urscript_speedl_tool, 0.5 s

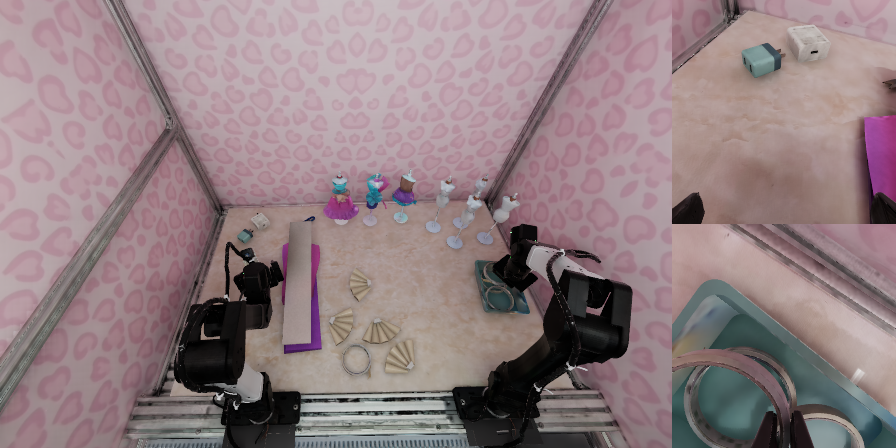R 535 821 437, 28 94 17, 52 0 -85, 7. L -277 804 485, -28 47 84, 93 -8 35, 93. Camera 878, -2 77 64, 100 2 0

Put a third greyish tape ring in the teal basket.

speedl(in_tool([0.001, 0.001, 0.001, 0.00, 0.00, 0.00]), a=5) # right
rq_move(255) # right
speedl(in_tool([0.000, 0.000, 0.000, 0.00, 0.00, 0.00]), a=5) # left
rq_move(0) # left
